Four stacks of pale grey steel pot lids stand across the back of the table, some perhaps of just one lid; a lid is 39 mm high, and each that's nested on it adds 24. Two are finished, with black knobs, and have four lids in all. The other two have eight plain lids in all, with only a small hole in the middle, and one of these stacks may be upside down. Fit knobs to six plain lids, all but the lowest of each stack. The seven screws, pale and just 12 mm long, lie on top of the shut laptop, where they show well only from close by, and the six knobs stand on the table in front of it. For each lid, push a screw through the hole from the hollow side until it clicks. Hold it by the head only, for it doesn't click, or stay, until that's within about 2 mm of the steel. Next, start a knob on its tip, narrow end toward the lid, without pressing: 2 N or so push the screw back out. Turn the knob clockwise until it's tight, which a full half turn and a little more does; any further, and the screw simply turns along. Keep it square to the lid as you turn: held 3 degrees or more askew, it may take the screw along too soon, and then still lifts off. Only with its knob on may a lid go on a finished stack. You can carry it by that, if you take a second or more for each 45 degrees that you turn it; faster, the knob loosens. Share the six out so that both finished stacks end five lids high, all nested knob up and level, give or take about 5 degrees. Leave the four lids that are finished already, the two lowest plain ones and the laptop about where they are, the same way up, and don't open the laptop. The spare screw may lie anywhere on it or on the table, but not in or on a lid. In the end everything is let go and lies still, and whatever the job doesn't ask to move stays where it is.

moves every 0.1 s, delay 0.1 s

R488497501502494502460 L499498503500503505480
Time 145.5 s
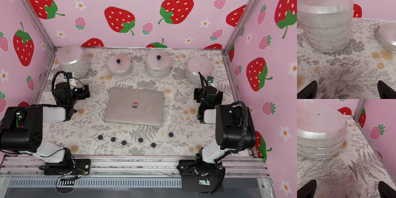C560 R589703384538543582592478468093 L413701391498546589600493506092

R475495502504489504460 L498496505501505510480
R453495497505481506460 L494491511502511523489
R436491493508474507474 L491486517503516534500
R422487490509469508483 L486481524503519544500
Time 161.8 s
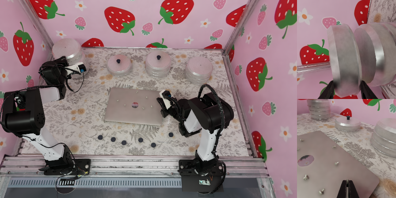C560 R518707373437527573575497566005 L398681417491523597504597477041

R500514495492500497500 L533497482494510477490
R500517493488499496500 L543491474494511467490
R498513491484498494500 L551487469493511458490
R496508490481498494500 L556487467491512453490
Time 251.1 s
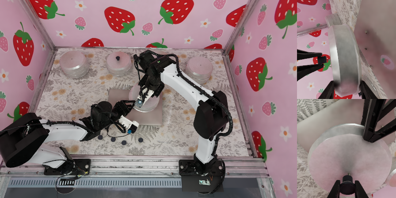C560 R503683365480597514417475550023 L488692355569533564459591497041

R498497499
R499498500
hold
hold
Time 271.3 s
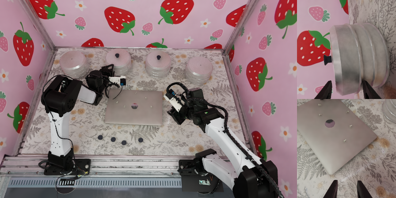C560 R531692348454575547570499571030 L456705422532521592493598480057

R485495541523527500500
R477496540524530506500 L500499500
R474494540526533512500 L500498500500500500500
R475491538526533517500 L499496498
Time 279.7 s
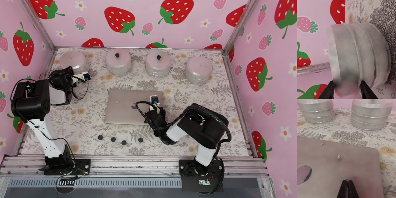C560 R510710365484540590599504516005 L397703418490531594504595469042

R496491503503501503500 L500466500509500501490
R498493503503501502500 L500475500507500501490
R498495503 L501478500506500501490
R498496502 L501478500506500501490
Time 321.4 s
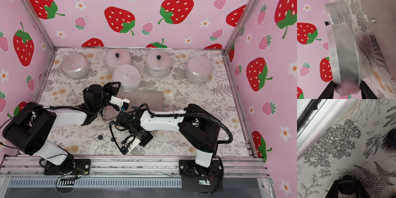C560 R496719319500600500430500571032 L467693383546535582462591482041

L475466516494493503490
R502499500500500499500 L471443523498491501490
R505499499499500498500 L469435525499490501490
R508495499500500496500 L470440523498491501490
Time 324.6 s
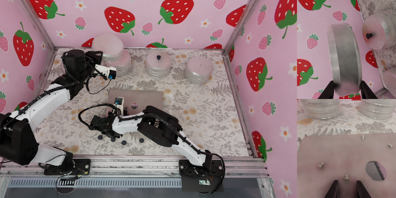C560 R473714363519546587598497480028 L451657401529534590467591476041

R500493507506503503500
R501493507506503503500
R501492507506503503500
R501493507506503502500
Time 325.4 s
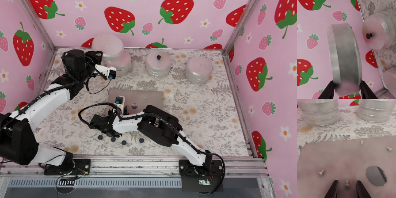C560 R473712365520541589597502477028 L451657401529534590467591476041

hold
hold
hold
R500503500500500499495
R500504500500500499495
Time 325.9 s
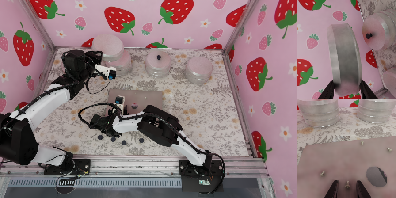C560 R473712366520541589597502477028 L451657401529534590467591476041

R500507500
R500509500499500498500
R500508500
R500507500
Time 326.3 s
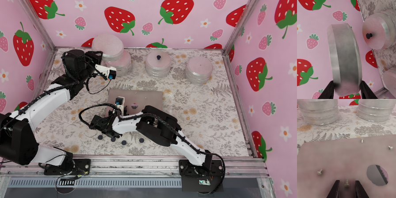C560 R473715365521541589597500477024 L451657401529534590467591476041

R499503500
R499504500
R499504500499500499492
R499504499498500499492
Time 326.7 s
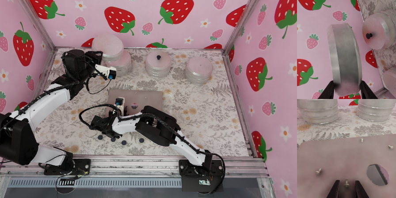C560 R473715366521540589597500477022 L451657401529534590467591476041

R500504499498500499495
R501504498
R501504498
R501503499
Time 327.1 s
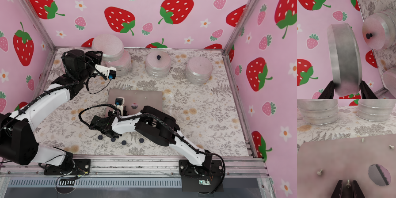C560 R473715366521540589597501476016 L451657401529534590467591476041

R501503499
R501503499
R501503499
R501503499
R500503499
R500503499
R500503499
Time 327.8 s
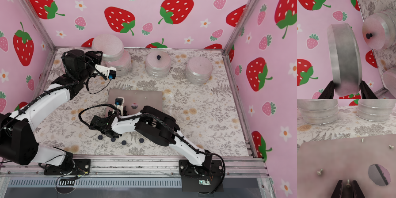C560 R473715366521540589597500476016 L451657401529534590467591476041

R500503499
R500503499
R500503499
R500503499
R500503499
R500503499
R500503499
R500502499
R501502499
R501502499
R501502499
R501502499
R501502499
R501502499
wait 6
R501502500500500500490
R501502500500500500490
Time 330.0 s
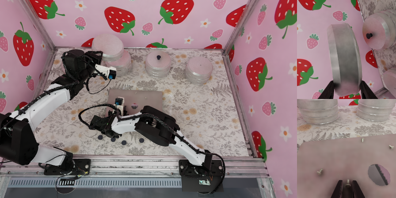C560 R473715366521540589597501476014 L451657401529534590467591476041

R502502499
R502502499
R502501499
R502502499
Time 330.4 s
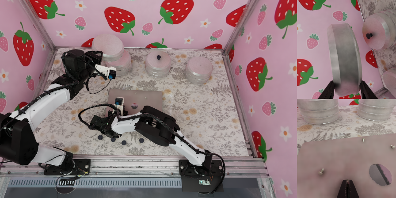C560 R472715366521540589597502476005 L451657401529534590467591476041

R503502499
R503502500
R503501500
R502501499
R501495500500500500500
R500488500501500502500
R499481501501500503500
R498475501502500505500
R497474501502500505500
R497473502503500505500
R496473503504500505500
R496473504505501506500
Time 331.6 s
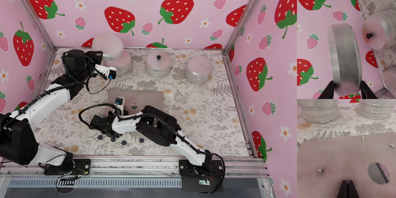C560 R473715365520543588597501477005 L451657401529534590467591476041

R495473504505501506500
R495473504505501505500
R495473504505501505500
R495473504505501505500
R495474505506501506500
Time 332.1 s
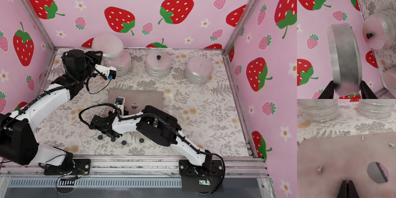C560 R473715365520544588597500478005 L451657401529534590467591476041

R495475506507501506500
R495479505506501505500
R497486505506501503500
R499493504504501501500
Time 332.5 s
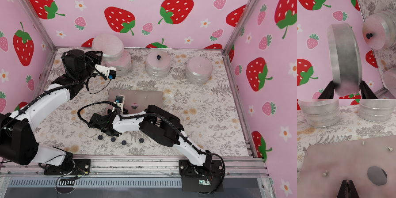C560 R472710365518543588597505478005 L451657401529534590467591476041

R500496503503501500500
R500498502
hold
hold
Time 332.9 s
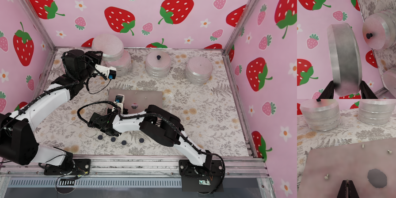C560 R472709366519541589597506477005 L451657401529534590467591476041

hold
hold
hold
hold
R500502500
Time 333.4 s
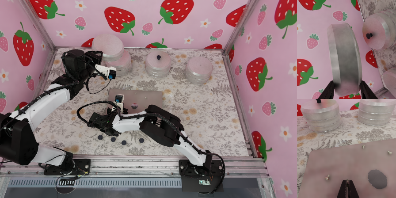C560 R472708366519540590597507477005 L451657401529534590467591476041

R501503500
R501503500
R501503500 L506499497500502494490
R501503500 L511498494499504488490
R501503500 L516501488495504475490
R501503499 L520506481490504465490
R501503499 L522513474484503457490
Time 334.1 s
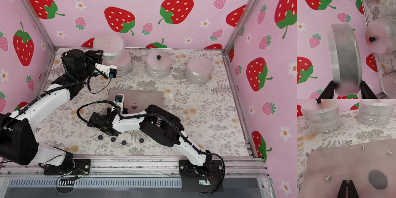C560 R472708366519540590597507477005 L453656400533531589478594475041

R501503499 L522513470481503452490
R502507497497499498500 L523512469478502449490
R503511495494498496500 L524511469476502448490
R511508489485495493500 L524511469474502449490
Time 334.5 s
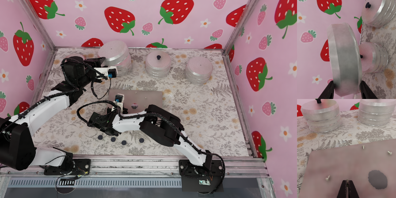C560 R472708366519540590597507477005 L457661394545531584518589458041

R518505482476493491500 L524512468472502450490
R532487474462486491500 L525512467470503451490
R542466468452481492500 L526512467469503452490
R542450469448472497500 L526512467467504453490
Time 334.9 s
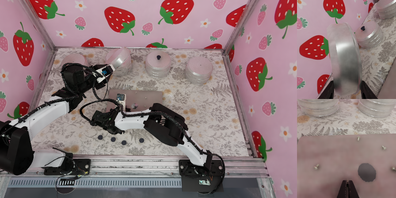C560 R478708362517558579598493484005 L461664387557529577554557439041

R536447471447466502500 L525512466465504454490
R529459473451457507500 L524512466464504456490
R519466475456452512500 L524512465463504457490
R507466483466448521500 L524512465461505459490
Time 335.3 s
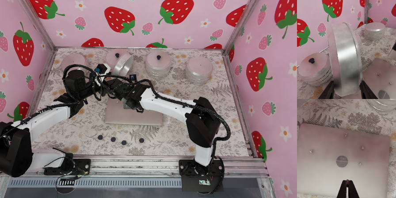C560 R491689361497588548599498510005 L466669379568527568569508428041

R497460491475447530500 L523512465460505460490
R488461505488449535500 L522511466459505462490
R481462517499451538500 L522512465458506463490
R473479517505461531500 L521514466457506466490
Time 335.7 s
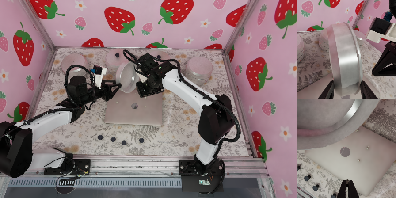C560 R498681367464591519586525544005 L471672372578524558562455436041

R466496517508470523500 L520516468457506469490
R464515511507480513500 L515521474462503477490
R465523508506488507500 L510525479466501484490
R472520500502492505500 L506520484477500491490
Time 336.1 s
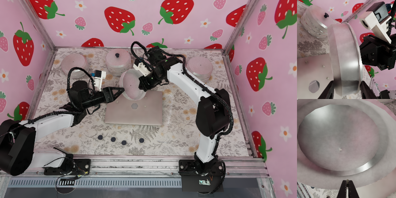C560 R494683374446583513569535564005 L475675366585521549544420459041

R478519492497494504500 L504515488485501495490
R486512492497496503500 L503512489492502498490
R489507493497497504500 L503512490495503499490
R490503493498497504500 L503512490496503500490
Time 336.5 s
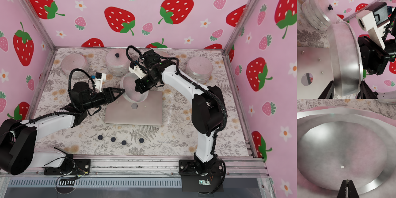C560 R490688374446584511567534566005 L476677365585522548539413471041

R490502494498497504500 L503513490496503500490
R490502493498497504500 L502511490497503501490
R490502493498497504500 L502506493498502501490
R491502494498497504500 L501502497
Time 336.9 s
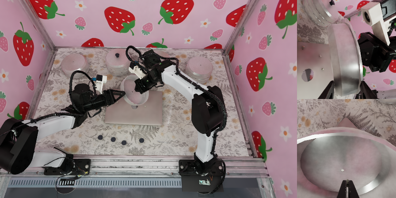C560 R489688374446583511566534567005 L476679363586524546539412473041

R494502495498498503500
R496500498
R498499499
hold
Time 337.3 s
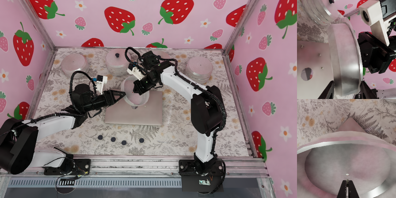C560 R487688372443582508564537568005 L476680363586524545539412473041

hold
hold
hold
hold
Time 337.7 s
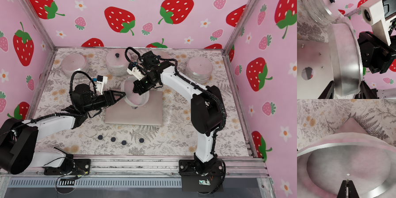C560 R487688372443582508563538568005 L476680363586525545539412474041

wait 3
R500501501 L500498500
R499502501
R498503501
R498504502499500499500
R498504502
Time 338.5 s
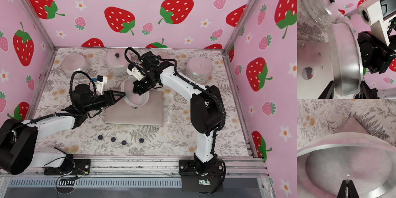C560 R487689372443582507563538568005 L476680362586525545539412473041

R498503503
R498500502
R498500503 L500498501
R498500502 L500498501
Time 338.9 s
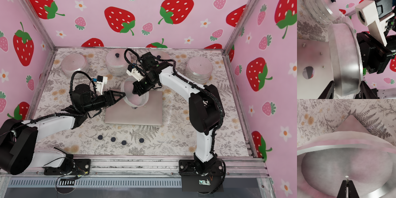C560 R487691372444582506564538567005 L476681362586525545540412474041

R497501503 L501497501
R497501503 L501498501
R497501503 L501497501
R498501502 L501497500
R498501502 L501497500
R498500502 L501497500
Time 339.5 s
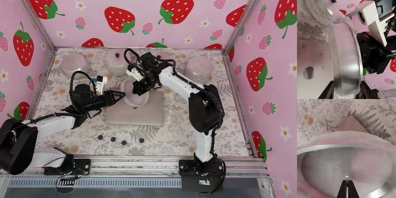C560 R486691372444582506564538567005 L476681363585526545540412474041

L501497500
L501497499
L501497499
L501497499
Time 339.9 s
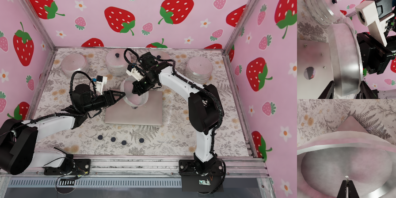C560 R486691373444582507564538567005 L476681363585526546540412474041

L502497499
L501497499
L501497499
L501497499
L501497499
L501497499
L501497499
L501497499
L502498499
L502498499
L502498499
R502499500 L501498499
R504497499 L501498499
R505495499 L501498499
R506494499 L501498499
R506494499 L501498499
R506494499 L501498499
R506494499 L501498500
R505494499
R503495499
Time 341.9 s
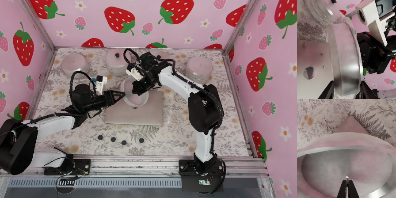C560 R486691373444583507564538567005 L476681363585525545540412474041

R500495500
R498496501
R497497501
R498499501
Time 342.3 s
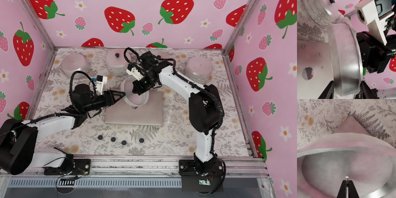C560 R487690373444583507564538567005 L476680363586524545539412473041

R498500501
R498500501
R498500501
R498500501
R498501501
L499503501
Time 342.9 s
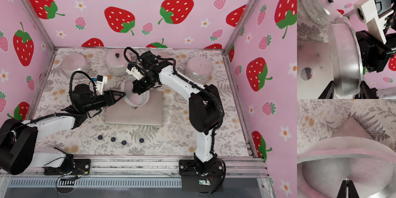C560 R486689373444582507564538567005 L477679362587523544538412472041

L498504502
L498504502
L498504502
L498504502
L498504502
L498504502
L498504502
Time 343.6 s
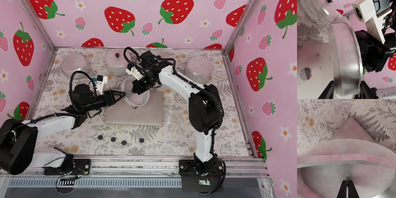C560 R486690373444582507564538567005 L477679362587523544538412472041

L498503501
L499502501
L499502501
hold
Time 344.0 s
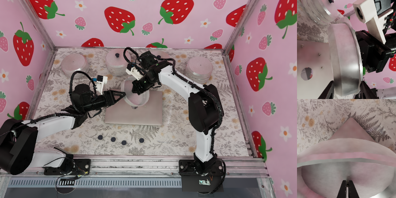C560 R486690373444582507564538567005 L476680362586524545539412473041

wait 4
R500500500
R499501500
R497503501
R496505501499499499500
R495507501
R495507501
R496505499500500502500 L501498499
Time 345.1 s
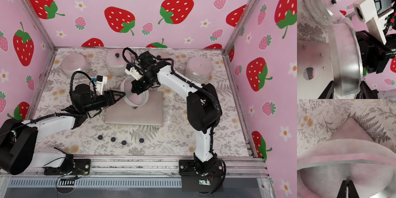C560 R485691374444583506564538567005 L476681363585526546540412474041

R497503500501501503500 L501497499
R497503500502501503500 L501497499
R498502499501501503500 L502497498501502498490
L502496498501503498490
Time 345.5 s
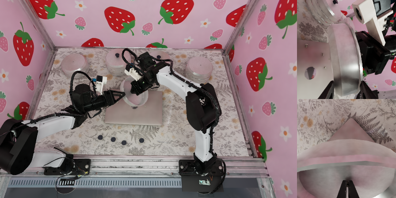C560 R484692374443582507563538568005 L476681363585526546541412475041

L503496498502503498490
L503496498502503498490
R502499498 L503496497502503498490
R501498499 L503495498502503498490
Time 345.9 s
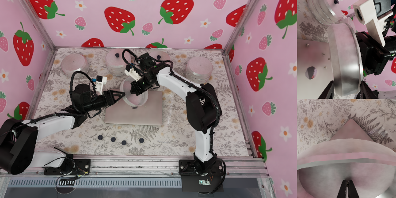C560 R484693374443582508563538567005 L475681363585527546541412476041

R501498500 L503495498502502498490
L503496499
L502497499
L502497498
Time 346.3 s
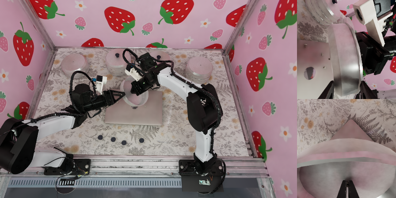C560 R484692374442581508563538567005 L476681363585525546540412475041

R499501499 L502498498
R499502499 L501498498
R499501499500499500514 L501498498
R499501499500499500514 L501498498
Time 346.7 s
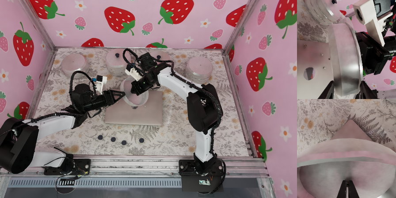C560 R484692374442581509564538567007 L476681363585525545539412475041

R499501498500499500508 L501498498
R497501496 L501498499
R497501496 L501498499
R497502496
R497502496
R498502495499498500500
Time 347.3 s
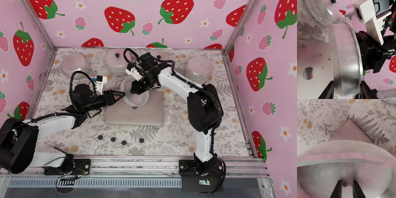C560 R485692375442581509564538567018 L476681363586525545539411475041

R499502493498498499500
R501502492497498499500
R504499489496498498500
R507496487495498498500
R513490484494498498500
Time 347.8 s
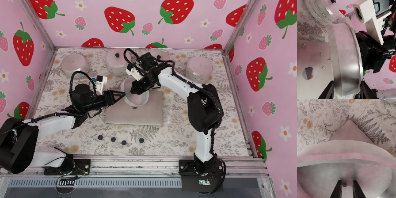C560 R485692374442581509564538567018 L476680363586525545539411474041

R517483483494497499500
R526473482494497498500 L497501503
R533466480494497498500 L495505506499496502490
R542462474498494494530 L493509508498494503490
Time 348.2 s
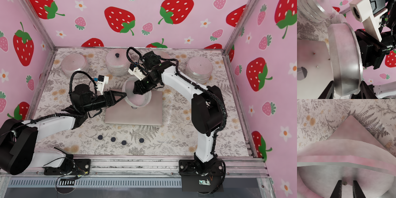C560 R490688371443582506564540565018 L478677360589520541534411468041

R547459468503490491530 L492515509495493504490
R547465451509478487516 L492518508493493505490
R546475438513469483500 L492518507493494505490
R541494430515459479500 L494517505494496504490
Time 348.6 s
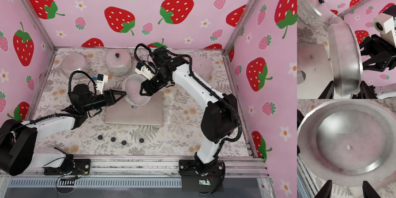C560 R501676363447585505559532574047 L478676361588519543535412467041

R536510426517452476500 L496513503495497503490
R521523435520447476500 L497509502496498502490
R512530446523446478500 L498505501
R501538456523446479500 L499503501
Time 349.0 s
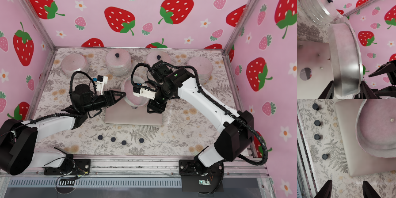C560 R506678341462593501522508597047 L477679362586524544539412472041

R493544464523446481500 L500500500
R484552472521447482500
R478558478519449484500 L501497500
R478560486515457485500 L501497500
